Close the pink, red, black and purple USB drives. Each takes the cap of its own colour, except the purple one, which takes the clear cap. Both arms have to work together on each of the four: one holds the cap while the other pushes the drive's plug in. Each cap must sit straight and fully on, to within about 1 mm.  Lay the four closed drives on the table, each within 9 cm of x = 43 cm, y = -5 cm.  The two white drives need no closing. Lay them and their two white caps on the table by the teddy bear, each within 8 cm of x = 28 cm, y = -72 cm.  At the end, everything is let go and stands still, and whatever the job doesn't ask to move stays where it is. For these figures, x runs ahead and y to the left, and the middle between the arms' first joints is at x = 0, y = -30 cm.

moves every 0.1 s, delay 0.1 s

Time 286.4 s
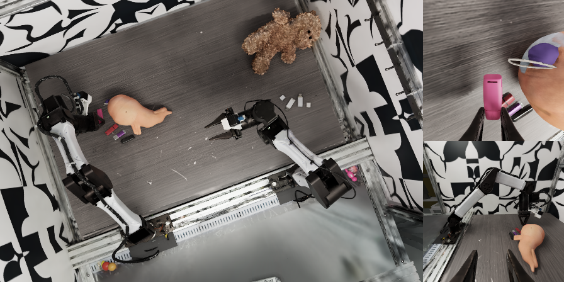C588 R497779264408499461461502592034 L393836275537592508592462512019

R500497501 L513518481487498492500
R500497501 L513516480487498492500
R500497500 L512514480488498492500
R500497500 L512512480488498493500
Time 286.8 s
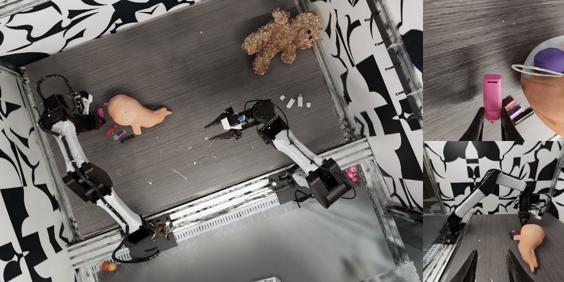C588 R497779264408499462462502592034 L394838275538592507591461513019

R500497501 L512511481488499493500
R500497501 L512511480488499493500
R500497501 L512511480489499493500
R500497501 L512512479488499493500
R500497500 L512512479488499493500
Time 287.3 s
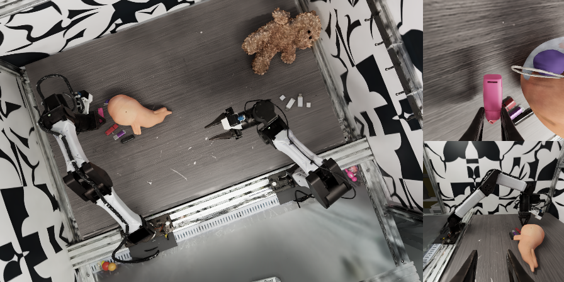C588 R497779264408499462462502592034 L394838275538592507591461513019

R500497500 L512512479488499493500
L512512479488499493500
L512512479488499493500
L511511481489499493500
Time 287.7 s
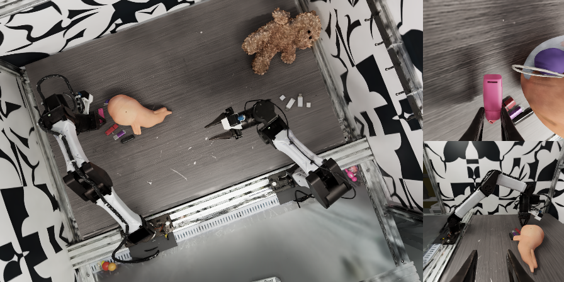C588 R497779264408499462462502592034 L394839275539592506591461513019

L509508484491499494500
L506503488494499496500
L504500492496499497500
L504499493497499498500
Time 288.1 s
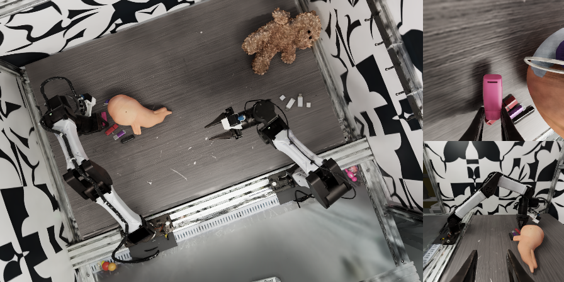C588 R497778264408499462462501592034 L396841272542591501589458516019

L503499493497499498500
L503500494497499498500
L503500494498499498500
L503500493498499498500
L503500493498500498500
L503499494
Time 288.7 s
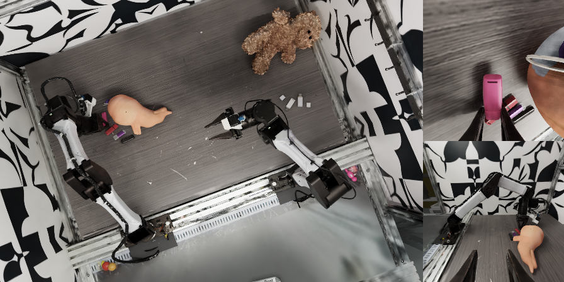C588 R497778264408499462462501592034 L396841271543590500589458517019

L502498496
L502498495
L502498496
L501499497
L500500498500499500500
L499500500
L499501501502499501500
L499502501
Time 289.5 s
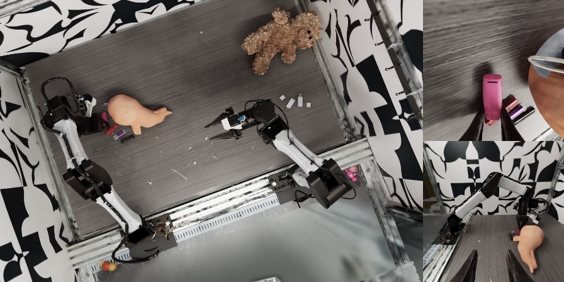C588 R497778264408499462462501592034 L396842272543590500589458517019

L498502501502500501500
hold
hold
hold
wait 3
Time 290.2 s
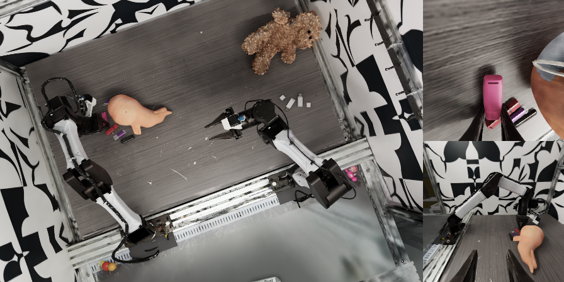C588 R497778264408499462462501592034 L396842272542591501589458516019

hold
hold
hold
L500499500500500500514
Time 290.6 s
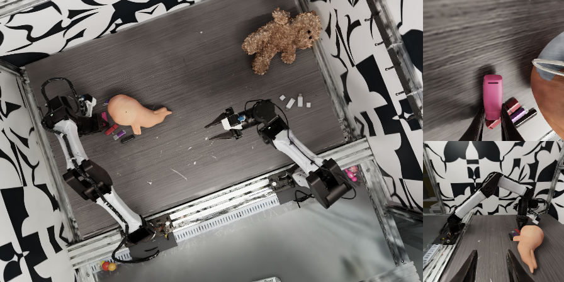C588 R497778264408499462462501592034 L396842272542591501589458516019

L500499500500500500509
L499499500500500500505
L497501499
L498501499
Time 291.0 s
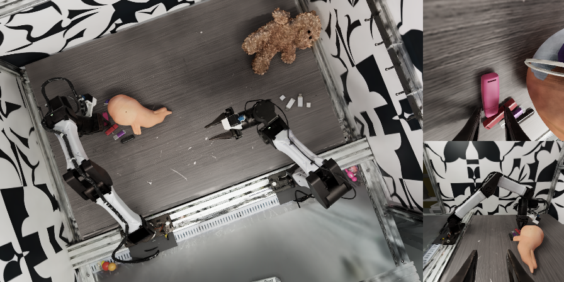C588 R497778264408499462462501592034 L397842272544590502589457516028

L498501499
L498501499
L496496498
L493490498
L490482498
L486474499
L490462490
L496456481496501499500
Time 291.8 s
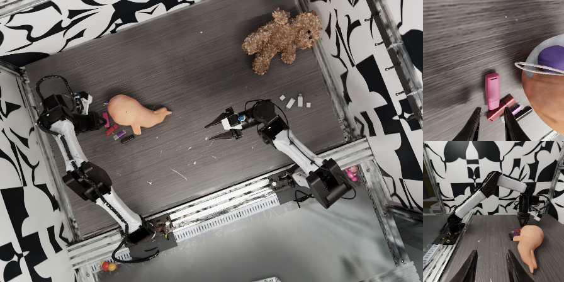C588 R497778264408499462462501592034 L393836274540591506590459515028

L507454467494501497506
L513447459495501498506
L517441455497501498500
L517439454
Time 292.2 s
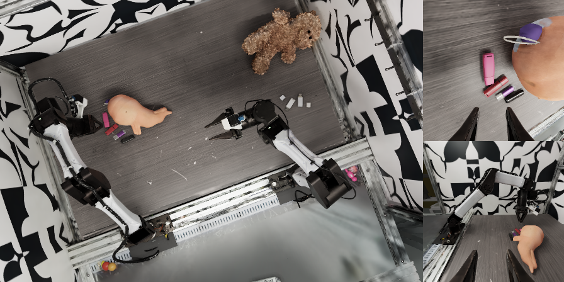C588 R497778264408499462462501592034 L393826268541591504590459516033

L512457466
L508477477497502499500
L506492486496502498500
L505497489496502498500
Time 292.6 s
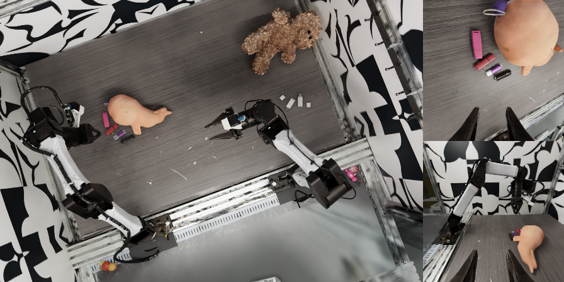C588 R497778264408499462462501592034 L396814261540591506590460516033

L505496490496501498500
L504496491497501498500
L504495491497501498500
L505495491497501498500
L504495492497501498500
L504495492497501498500
L504494492497501498500
L504494492497501498500
L504494492497501498500
L504494492497501498500
L504495492497501498500
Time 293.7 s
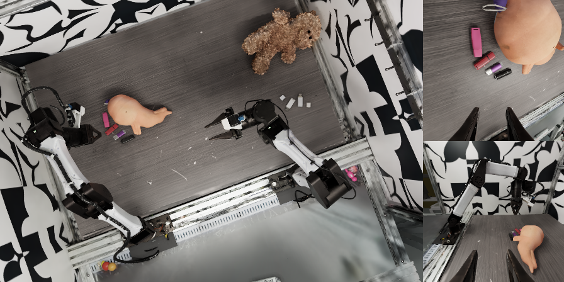C588 R497778264408499462462501592034 L396814260541591505590459516033

L503495494
L501495496
L500496498
L499496499
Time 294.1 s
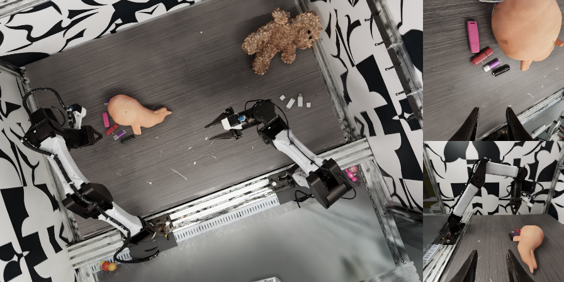C588 R497778264408499462462501592034 L397814258542591502589458516033

L499496499
L499496499
L499497499
L499497499
L499497499
L499497499
L499497499
L499498499
